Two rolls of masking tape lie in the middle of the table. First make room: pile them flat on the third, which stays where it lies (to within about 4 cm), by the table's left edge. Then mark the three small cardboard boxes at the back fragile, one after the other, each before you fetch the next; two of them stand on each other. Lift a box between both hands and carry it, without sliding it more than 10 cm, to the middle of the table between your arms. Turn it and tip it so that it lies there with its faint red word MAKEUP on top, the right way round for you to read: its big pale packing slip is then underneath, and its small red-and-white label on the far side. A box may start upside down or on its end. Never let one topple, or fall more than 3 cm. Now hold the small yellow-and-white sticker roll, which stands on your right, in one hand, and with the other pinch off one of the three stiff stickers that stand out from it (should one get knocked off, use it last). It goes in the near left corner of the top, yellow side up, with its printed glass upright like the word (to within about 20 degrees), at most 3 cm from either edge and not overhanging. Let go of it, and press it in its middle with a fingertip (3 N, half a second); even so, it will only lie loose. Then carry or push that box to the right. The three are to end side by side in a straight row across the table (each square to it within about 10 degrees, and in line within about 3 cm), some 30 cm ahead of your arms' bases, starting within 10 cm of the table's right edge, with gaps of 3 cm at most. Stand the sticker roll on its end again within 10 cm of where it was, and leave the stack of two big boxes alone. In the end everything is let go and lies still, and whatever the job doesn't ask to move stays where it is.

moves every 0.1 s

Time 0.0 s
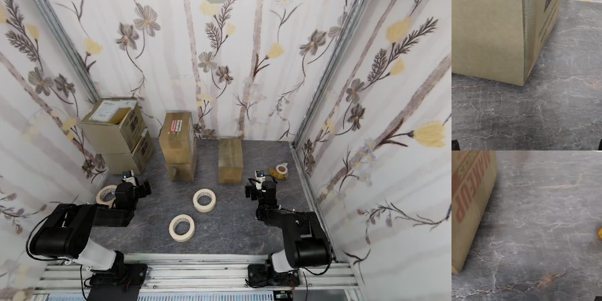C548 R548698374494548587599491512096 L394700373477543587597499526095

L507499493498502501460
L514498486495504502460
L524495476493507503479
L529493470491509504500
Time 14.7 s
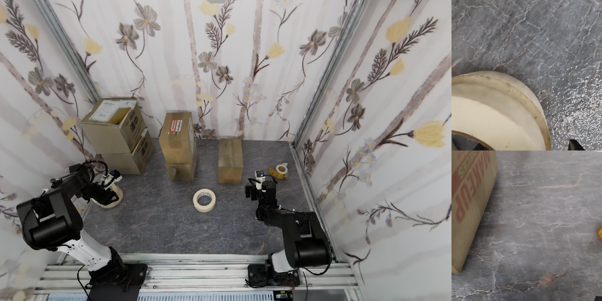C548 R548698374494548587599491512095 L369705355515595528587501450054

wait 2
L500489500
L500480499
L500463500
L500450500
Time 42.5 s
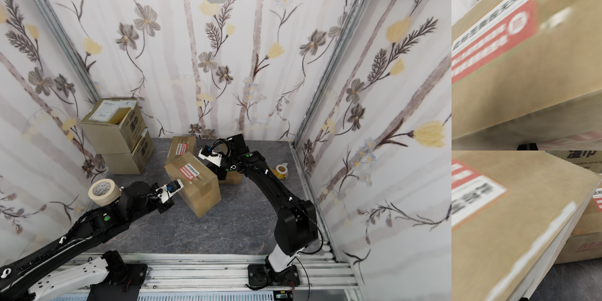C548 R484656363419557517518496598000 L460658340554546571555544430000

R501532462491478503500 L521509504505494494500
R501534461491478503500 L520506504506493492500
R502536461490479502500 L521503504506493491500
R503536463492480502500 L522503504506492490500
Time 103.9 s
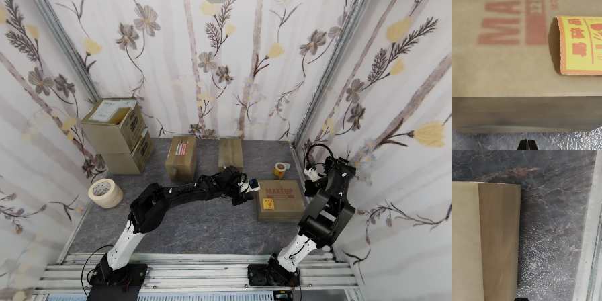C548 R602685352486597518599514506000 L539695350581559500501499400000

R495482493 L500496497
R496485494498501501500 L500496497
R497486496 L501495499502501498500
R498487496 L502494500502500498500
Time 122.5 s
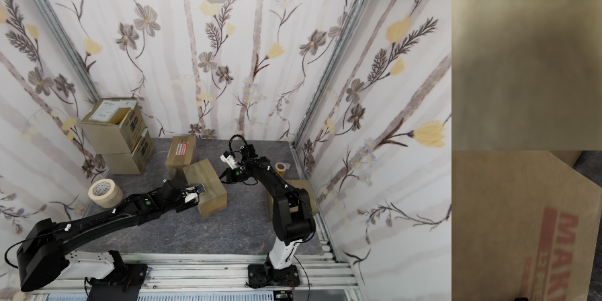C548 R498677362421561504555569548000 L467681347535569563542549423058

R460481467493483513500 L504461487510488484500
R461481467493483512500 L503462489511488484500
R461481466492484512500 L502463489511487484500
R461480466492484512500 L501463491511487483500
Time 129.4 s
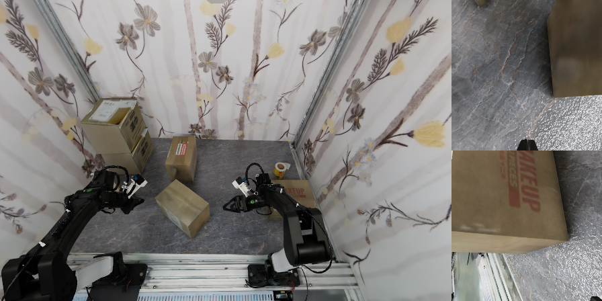C548 R509688334411545496540582541090 L415688342545583535574488434000

R483505477501498507500 L518491513493514485500
R478503478498499506500 L521493513491513485500
R474502482497500506500 L525493511488514484500
R470504480496499505500 L528494516485514483500
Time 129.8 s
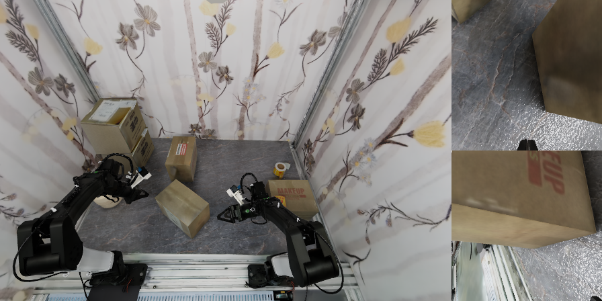C548 R502690325409542493535583543090 L419687349555581520564473428000

R470504485497500505500 L530496514484514483500
R473504496498502503500 L531497508485512485500
R477505501499503502500 L530497504487509486500
R483503506500504502500 L526497500490507488500
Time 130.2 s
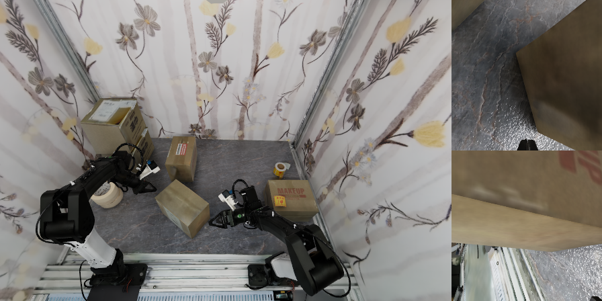C548 R494691321408539491532585542090 L425689355563578503553459426000

R487504507499504501500 L522498499493504489500
R490507506499503500500 L519498499495502491500
R491509504 L518498499496501492500
R493509503 L517499501496500492500
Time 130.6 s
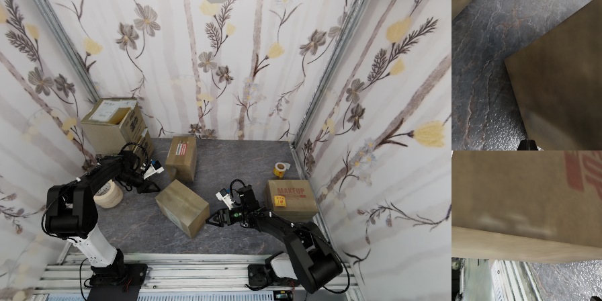C548 R491691322408538493532585542090 L429690355565576498550456425000

R495508502 L514499502497500492500
R494509501 L514500503497499493500
R493509501 L514500503497499493500
R493510501 L515501502497499493500
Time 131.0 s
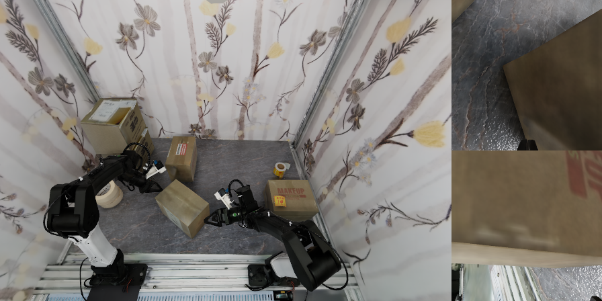C548 R489691322408538493532585542090 L431690356565576498549456425000

R495509501 L513500501497499493500
R497508501 L510500500496499493500
R498508500 L509499498496499493500
R498508500 L508499498496499493500
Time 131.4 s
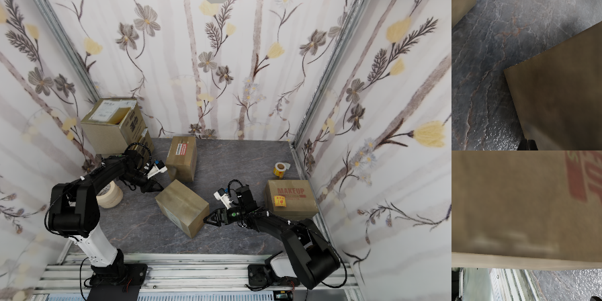C548 R489691323408538493532585542090 L432691357565576499549456425000

R498508500 L508499498496499493500
R499507499 L508499497496499493500
R500505499 L507499497496499494500
L505499497497500496500
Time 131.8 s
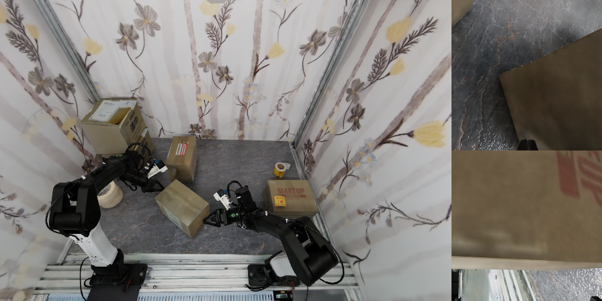C548 R489693323408539493533585541090 L434690357569573498548452427000

L503500497
L501500498
L500500498
L500500498
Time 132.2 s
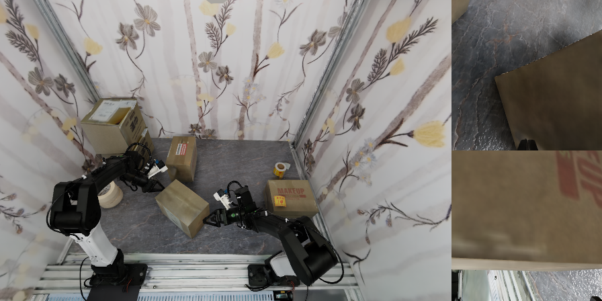C548 R488693323408538494533585541090 L434690356570571497547450427000

hold
hold
hold
hold
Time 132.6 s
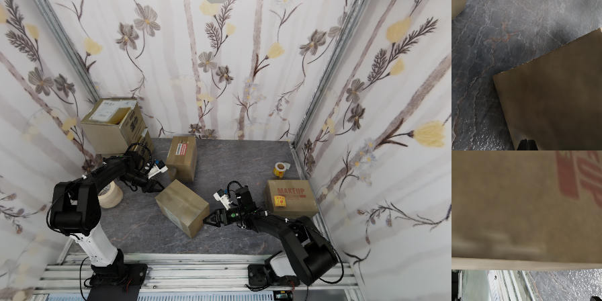C548 R488693323408538494533585541090 L434690356570571496547449428000

hold
R491500506500501500500 L506504500503499501500
R482500512502502501500 L513507500504498501500
R478499515503502501500 L518508495502498500500
R478492519505503503500 L519503494502498499500
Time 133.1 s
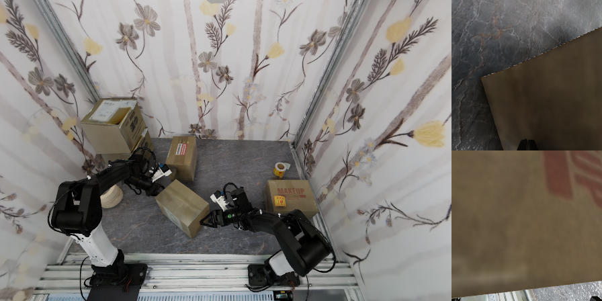C548 R485697323409540492534586539090 L439695353570571493547448429000

R480483526510504504500 L520493488500499496500
R483479530512505505500 L522489480496501493500
R487476529513505505500 L521485477493503492500
R489473529514505505500 L522482474491504491500
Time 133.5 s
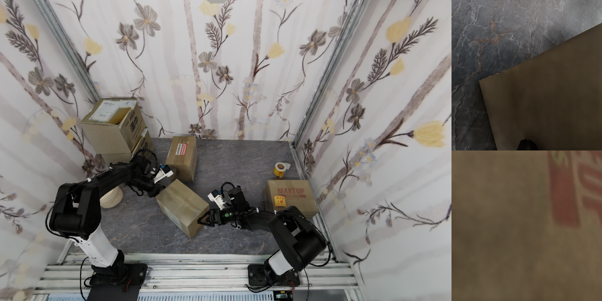C548 R483697323409540491534586539090 L440695353570571496548449428000

R490466527513505504500 L521473473491504491500
R491459526513505504500 L521463473491504491500
R492453525514505504500 L521456473491504491500
R493450524514505504500 L521451471492505490500
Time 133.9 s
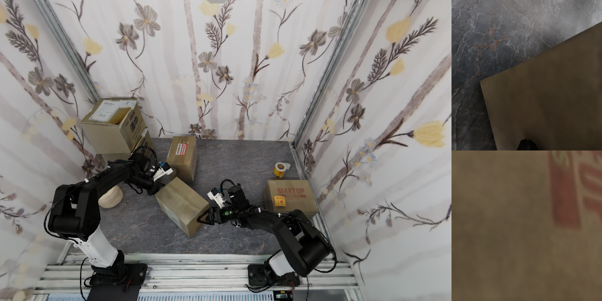C548 R482692324409540491534586539090 L440690354570571497548450428000

R494453525515505503500 L521452471492505489500
R495455526517506502500 L521454471493505487500
R497458527519505501500 L521456471495506486500
R498459528521505501500 L521457472496506485500
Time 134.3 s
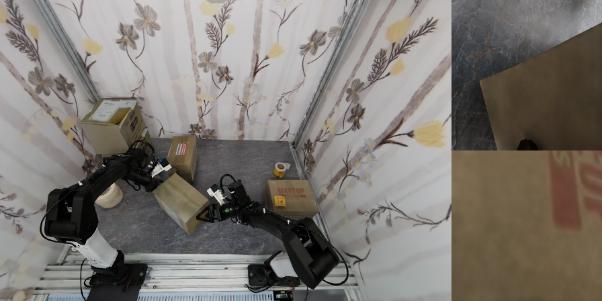C548 R483685324409541491534584541090 L440683354570571498547452426000

R499460528524504501500 L521460473499507483500
R499461528527503501500 L522463474501507481500
R500462530531501500500 L521464475504508479500
R501462531534499500500 L520466476507509478500
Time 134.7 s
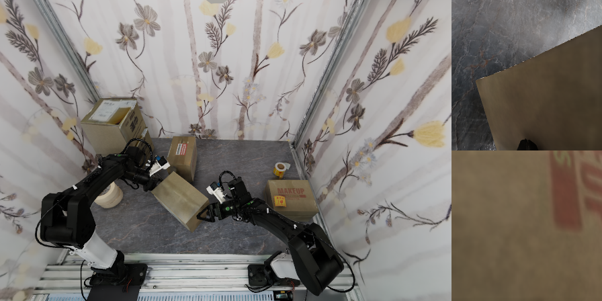C548 R484682325411546493536578551090 L441678353573568501542455421000

R501462532537498501500 L520467477509510478500
R501461532539497501500 L520467477511511478500
R500459531541496502500 L519468477513512479500
R499457531542494503500 L518469477515513480500
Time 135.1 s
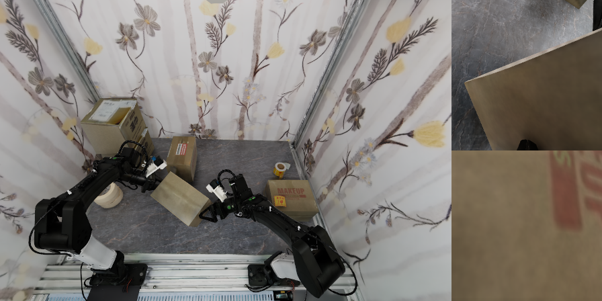C548 R486680328415552498537564568090 L442674353580560505534463413000

R499456531543493503500 L518471477517513481500
R498455531544492504500 L517473478518513482500
R497457530544491505500 L517476479519514483500
R496459529545491506500 L517478480520514484500
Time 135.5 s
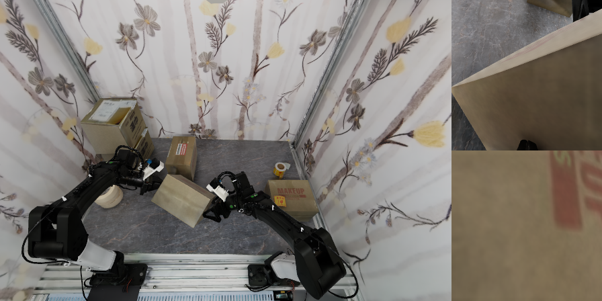C548 R489680331418557505535543583090 L442671351585553509524478405000

R495462529545490506500 L517483480521514486500
R493463527545489506500 L517485480522514487500
R492465525543488507500 L517488481522514488500
R491466524542487507500 L517491481522514489500
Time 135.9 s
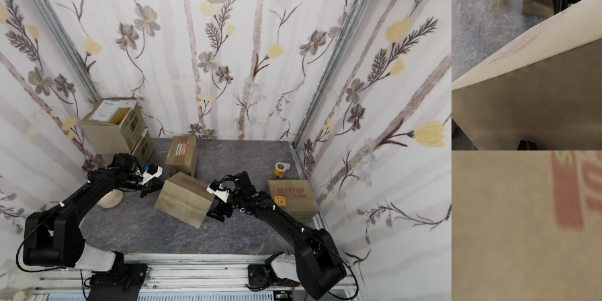C548 R492682335422561513530519593090 L443671350587547513516497401000

R489466522541486508500 L516494482521513490500
R488466520540486509500 L516496483521513492500
R486467519537485510500 L515498485521512494500
R485468517535485510500 L515500487520511495500
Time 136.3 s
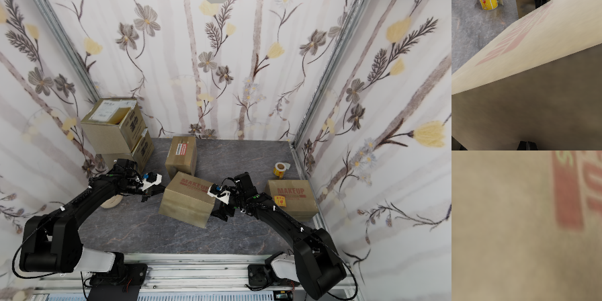C548 R495684339424561520523498597090 L444675347589544514510513401000

R484469514533485510500 L515500488520510496500
R484471512531485510500 L515500489519510497500
R483472510529484510500 L515500490519509497500
R482472509528484510500 L514500491519509498500
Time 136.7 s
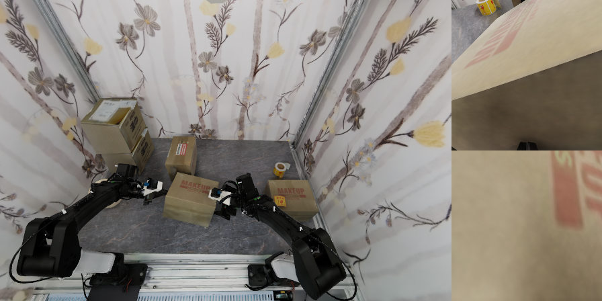C548 R496686342425560526517481597090 L445679346589542516505526404000

R481473506527483510500 L514501492519508498500
R481474505526483510500 L514500493519508499500
R480474503525483510500 L514501494519507499500
R479475502524482510500 L514500495518507499500
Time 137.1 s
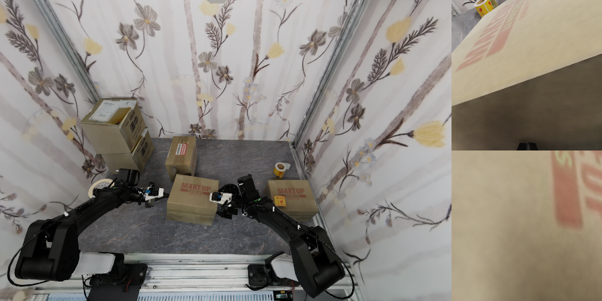C548 R498689344425559530512467594090 L446683345589542519503536407000

R479476500522482510500 L514503496516506499500
R478477499521482510500 L514504497515506499500
R477478497520482511500 L513506498514506498500
R476479496519482511500 L513506498514506498500
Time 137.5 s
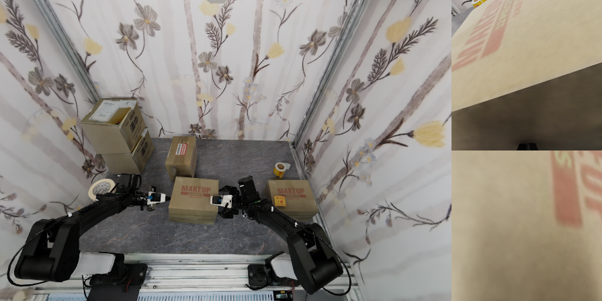C548 R498691346426558533506457590090 L446688344588542521501542409000

R476481494517482512500 L513507499513506497500
R475483493516483512500 L514506498512507496500
R475486492513484513500 L514505498512507495500
R474488492511484513500 L513505498511507495500
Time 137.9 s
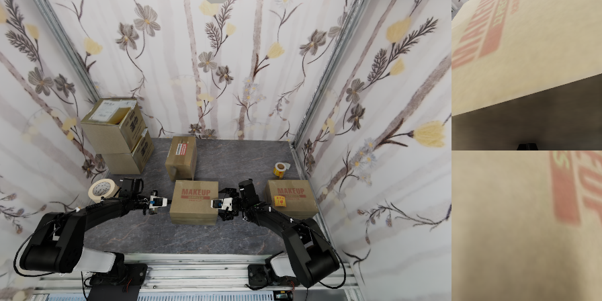C548 R499696346425557534504452588090 L447695344588543522501544410000

R475490492509485513500 L512506498510507495500
R476492492508486512500 L512507498509506496500
R479493488504487511500 L510503497508507495500
R483497486502487509500 L510499495507508495500
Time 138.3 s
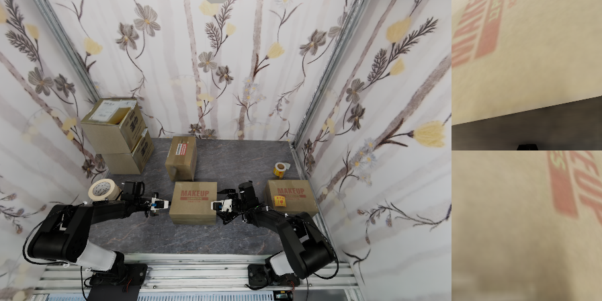C548 R498698347423553536503447585090 L446701345587543525502547412000

R492499486500490506500 L506494496506507495500
R499500487498492503500 L501493497504505497500
R500500486497493502500 L500493497503504498500
R504498487496495502500 L496491497502503498500
